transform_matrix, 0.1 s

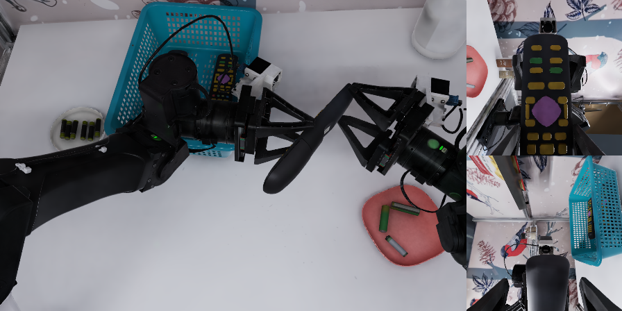R 342 -156 247, 64 76 0, 0 0 -100, 72. L 302 -83 244, -14 -99 -2, 2 -2 100, 50. Camera 10 -15 724, 47 4 -88, 3 -100 -3
right matrix: 0.765 -0.003 0.644 0.342 -0.644 0.001 0.765 -0.156 -0.003 -1.000 -0.002 0.247; gripper: 0.072
left matrix: 0.989 0.015 -0.145 0.302 -0.145 -0.024 -0.989 -0.083 -0.018 1.000 -0.021 0.244; gripper: 0.050

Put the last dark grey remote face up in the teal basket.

right matrix: 0.742 -0.058 0.668 0.328 -0.670 -0.110 0.734 -0.186 0.031 -0.992 -0.121 0.225
left matrix: 0.997 -0.049 0.066 0.367 0.060 -0.119 -0.991 -0.084 0.057 0.992 -0.115 0.261; gripper: 0.007
